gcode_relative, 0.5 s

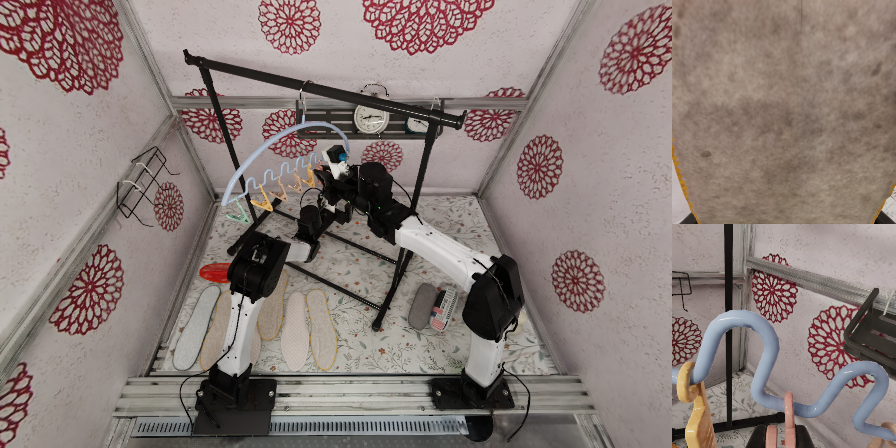R 452 87 390, 70 71 -2, 71 -70 13, 15. L 552 12 204, 78 -61 15, -62 -78 1, 70. Camera -121 49 865, 64 0 -77, -1 -100 0

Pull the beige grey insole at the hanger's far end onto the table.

T1 G91 G1 X0.7 Y-0.9 Z0.1 A-0.2 B-0.2 C-0.2 S0.0
T2 G91 G1 X-7.3 Y6.6 Z-29.1 A1.9 B2.2 C1.1 S66.5
